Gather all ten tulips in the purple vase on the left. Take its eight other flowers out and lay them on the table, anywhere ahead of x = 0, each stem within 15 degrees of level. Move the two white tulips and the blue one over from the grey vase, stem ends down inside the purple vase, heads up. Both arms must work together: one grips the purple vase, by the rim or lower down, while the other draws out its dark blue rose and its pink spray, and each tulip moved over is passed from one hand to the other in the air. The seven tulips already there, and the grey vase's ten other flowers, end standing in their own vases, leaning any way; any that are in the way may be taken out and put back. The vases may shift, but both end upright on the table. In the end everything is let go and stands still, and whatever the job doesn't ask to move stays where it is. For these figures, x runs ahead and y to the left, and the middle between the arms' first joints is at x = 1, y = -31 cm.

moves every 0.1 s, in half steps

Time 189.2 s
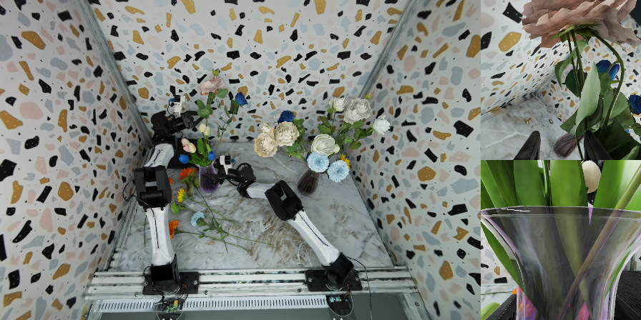C550 R461684393406467505505500600075 L465636430590485540519430431035

L502468489509498501500
L504468488509498501500
L504468488509498501500
L504468488509498501500
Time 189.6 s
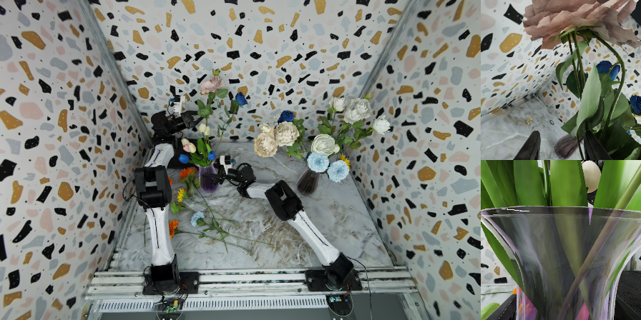C550 R461684393406467505505500600075 L465635430590485541520431431035

L503470486507500502500
L500476489506500500500
L498488494
hold
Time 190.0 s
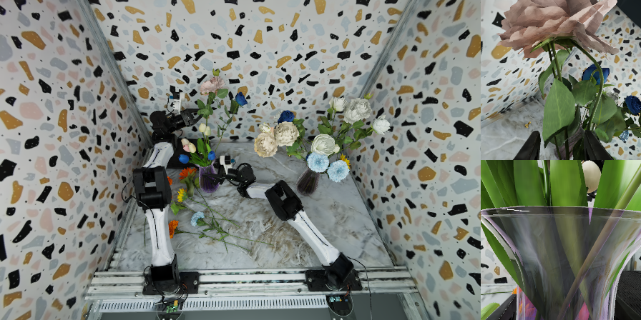C550 R461684393406467505505500600075 L466631428590483540520433428035

L499506503
L499506503
L499506503
L499506503
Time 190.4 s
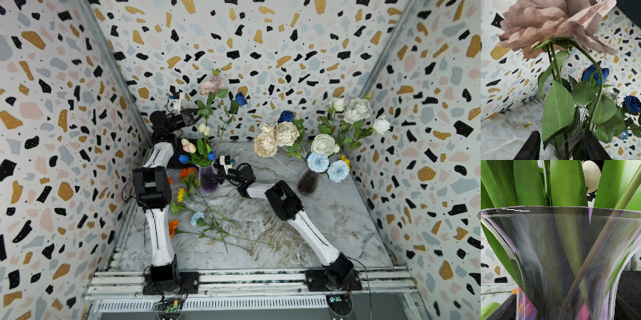C550 R461684392406467505505500600075 L466631428590483540520434428035

L499508503
L501508502
L499508504
L499510504
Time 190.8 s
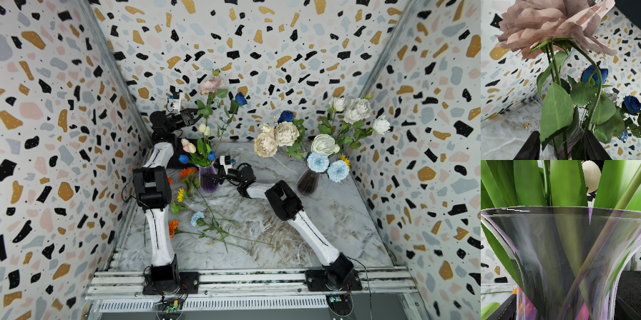C550 R461684392406467505505499600075 L466630428590483540520434428035

L499510504
L499510504498500501495
L501508504498500501495
L501508504498500501490
L501508504498500501490
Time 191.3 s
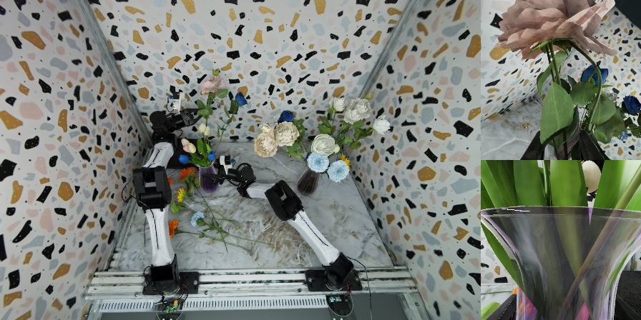C550 R461684392406467505505499600075 L466630428590483540520434428025

L499508504498500501490
L501508504498500501490
L501508504498500501491
L501506504498500501493
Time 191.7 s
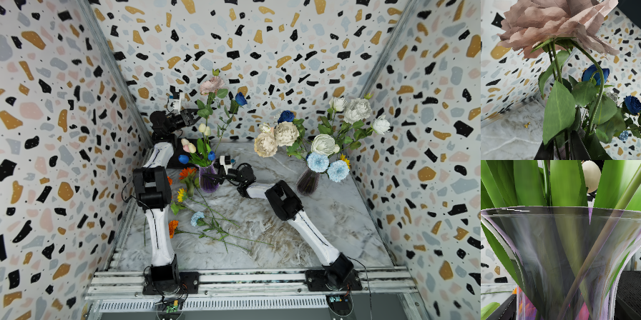C550 R461684392406467505505499600075 L466631428590483540520433428010

L499506503498500501494
L499504503500500500495
hold
hold
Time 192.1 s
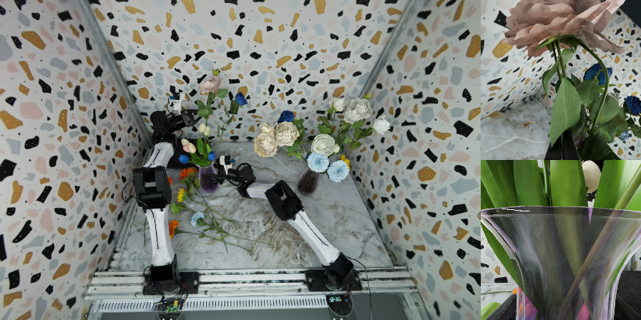C550 R461684392406467505505499600075 L466632429590484541520432429000

hold
L501494497
L501494497
L501494497
L501494497
L501494497
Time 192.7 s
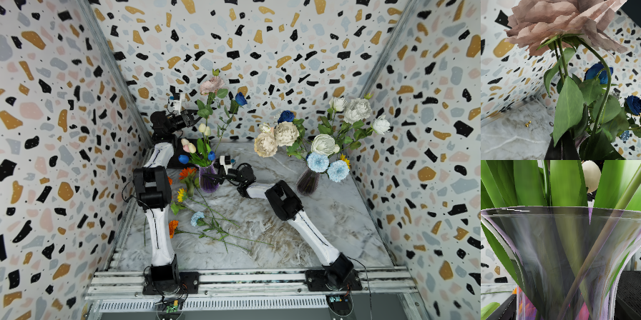C550 R461684392406467505505499600075 L466632429590484541520433429000

L499494498
L481498490500500500540
L469500484501500502540
L467504480499502503530
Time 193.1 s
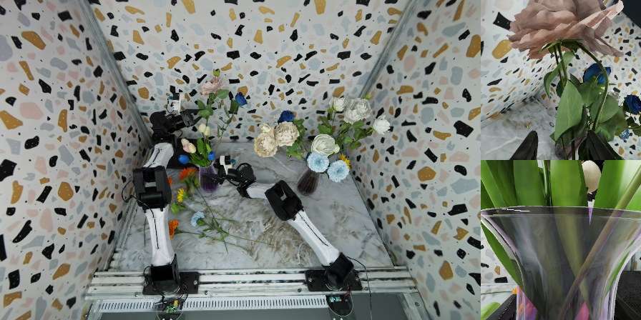C550 R461684392406467505505499600075 L465632428590483540520434428041

L465500474496502506509
L470490470494504508505
L479482465495506510500
L485472463498506511500
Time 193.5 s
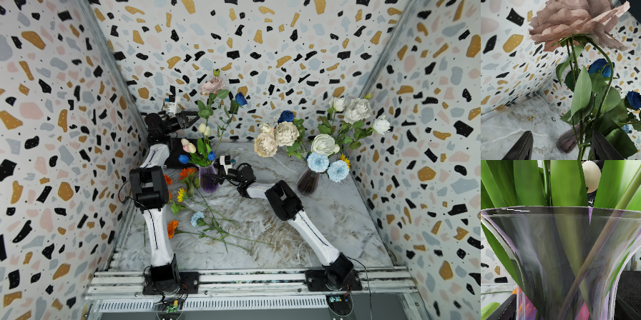C550 R461684392406467505505499600075 L460634427590487541521432430048

L489470464501506510500
L490472465500504511500
L489476468498504511500
L486476467498504511500
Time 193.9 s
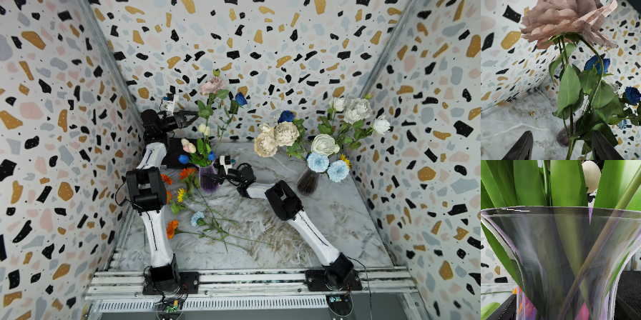C550 R461684392406467505505499600075 L459633425591491539523432430048

L489476470499504509500
L492474473500504506500
L496474476502504506500
L498470475503504503500
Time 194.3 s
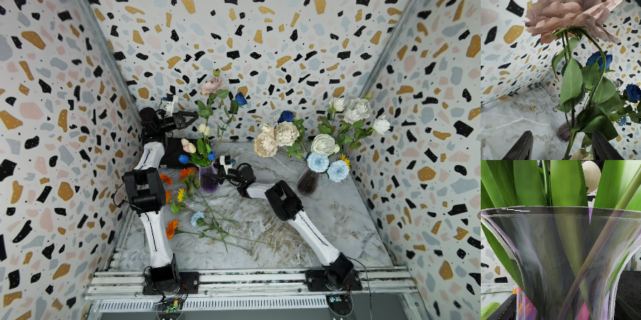C550 R461684392406467505505499600075 L458634424592494539524431432048

L498466475506502504500
L498464475505502502500
L496468478505502502500
L499478485
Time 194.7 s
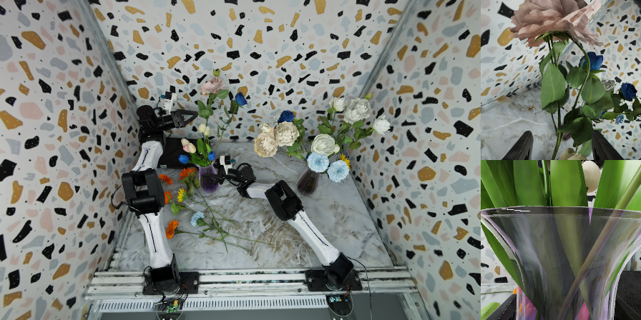C550 R461684392406467505505499600075 L458630421592494538524433430048

L498494494
L501506502
L499508504
L499508504
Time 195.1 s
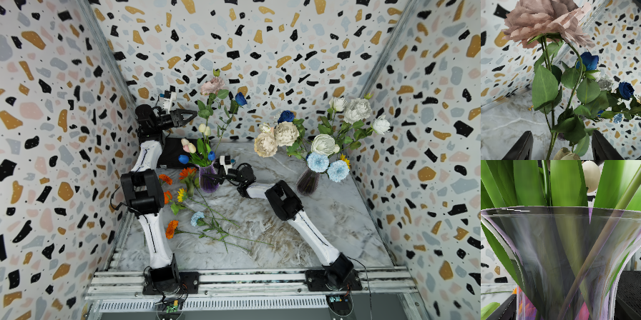C550 R461684392406467505505499600075 L458629421593494537524433429048

L499508504
L499508504
L499508504
L499506504
L499506504
L499506504
L515510514
L532514523
L544514529
L548518532
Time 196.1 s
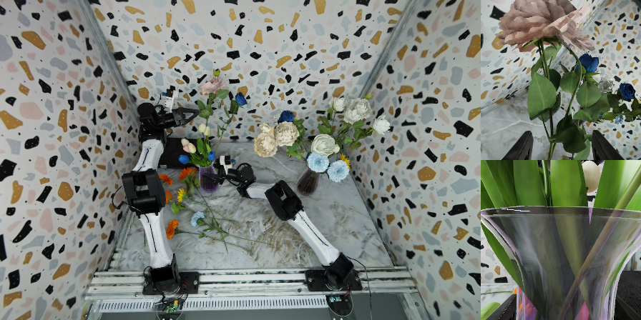C550 R461684392406467505505499600075 L461628422593494537524434428048

L542520529
L531518527495496498500
L519516523
L514514521
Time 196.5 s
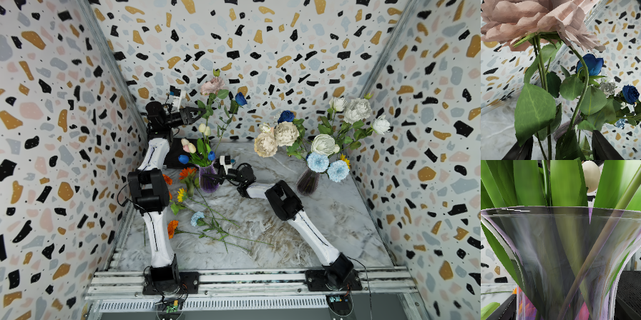C550 R461684392406467505505499600075 L467629424593494536523433429048

L514514521
L518512521
L520514520
L525514521
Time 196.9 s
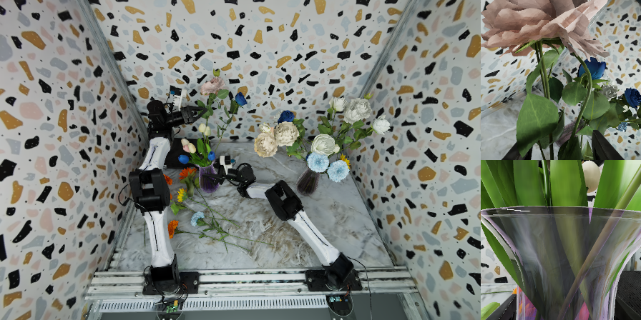C550 R461684392406467505505499600075 L468628425593493537524434429048

L519516519
L512516517
L507518514
L507516512
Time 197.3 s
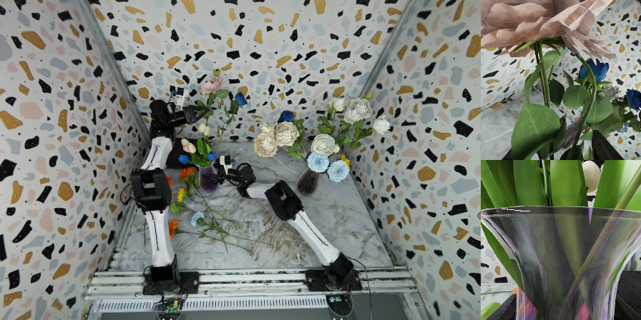C550 R461684392406467505505499600075 L469629426592494538524433430048

L504514511
L504508505
L503502501
L503502501500500500495
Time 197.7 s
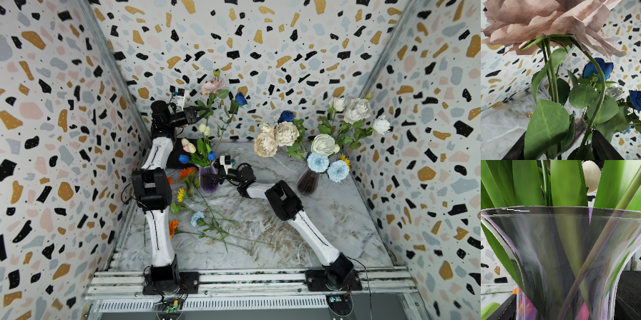C550 R461684393406467505505500600075 L470630427592494538524433430047

L503502501500500500495
L501502502500500500490
L501504502500500500490
L499504503498500501490
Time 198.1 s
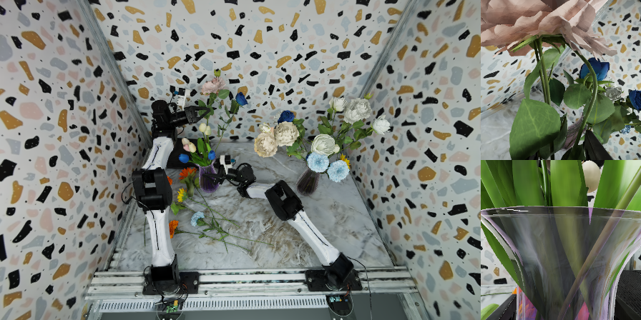C550 R461684393406467506506501600075 L471629427592493538524434429035

L499506503498500501490
L497508503498500501490
R501502496 L499508503497500499490
L499508503497500499495
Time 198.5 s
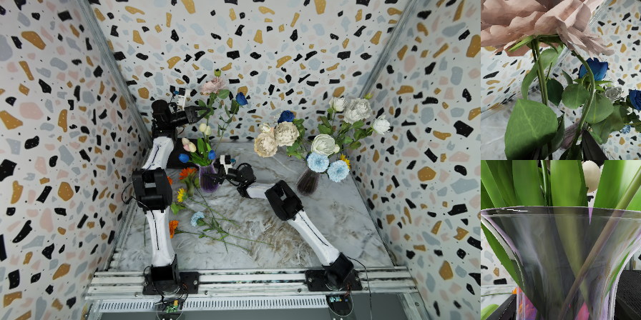C550 R461684393406467506506501600075 L471629427592494538524434429031

R501502496 L501508504497500499495
R499502496 L501508502497500499495
L501508502497500499505
L499508503
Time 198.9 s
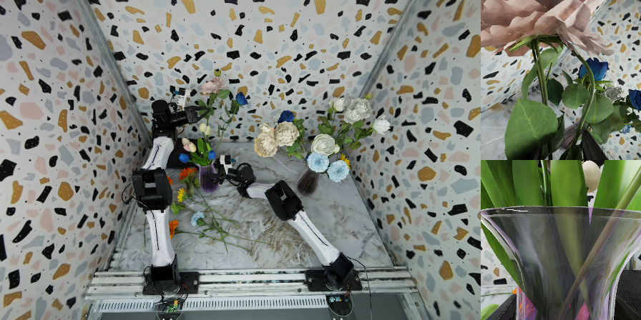C550 R461684393406467506506501600075 L471629427592493538524434429031

L499508503
L499508503
L501508502
L501508502
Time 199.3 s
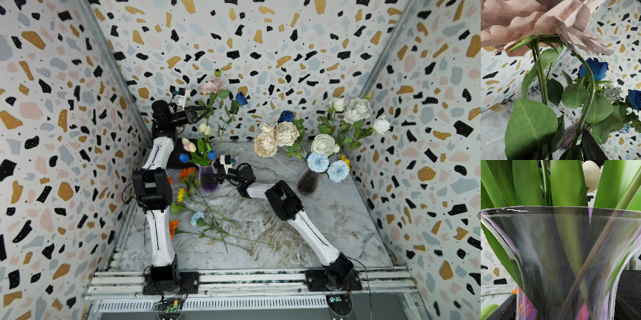C550 R461684393406467506506501600075 L471629427592493537524434429031

L501508502
L499508503
L499506503
L481490500501488497500
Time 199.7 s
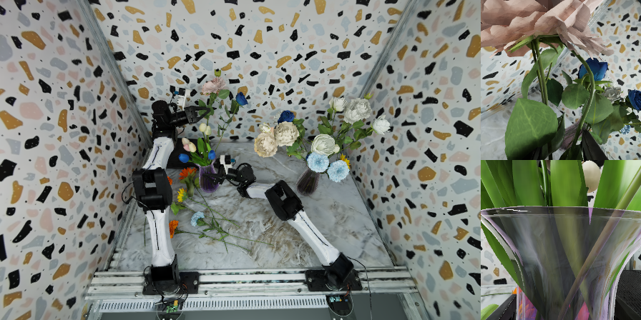C550 R461684393406467506506501600075 L471629427592493538524434429031

L463474498504478492500
L439450494509464488500
L416426490510456486500
L402392495510450486500
